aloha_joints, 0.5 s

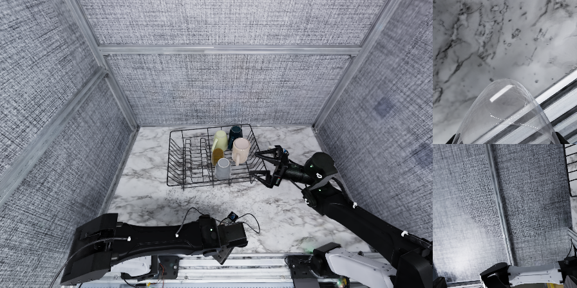R joints 17 69 35 38 -58 105, 261 -69 299, 25 97 2, -17 6 -98, 88. L joints -78 82 49 -50 -5 -39, 64 64 69, 12 -10 -99, -64 -77 0, 68. Camera -61 65 795, 64 0 -77, 0 -100 0
[-1.361, 1.426, 0.849, -0.875, -0.089, -0.683, 0.71, 0.300, 1.196, 0.604, 0.656, -1.016, 1.831, 0.93]

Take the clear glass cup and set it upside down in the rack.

[-1.327, 1.393, 0.948, -0.946, -0.081, -0.629, 0.28, 0.301, 1.195, 0.603, 0.657, -1.010, 1.831, 0.92]
